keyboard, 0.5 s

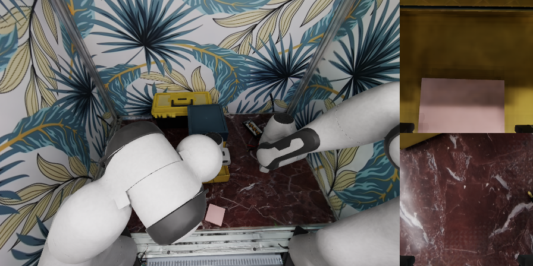R 311 750 450, 1 100 0, 28 0 96, 78. L 55 823 444, -1 99 12, 100 0 9, 77. Camera 872, 1 78 63, 100 -1 0

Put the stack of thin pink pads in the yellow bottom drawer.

L> a1 s1
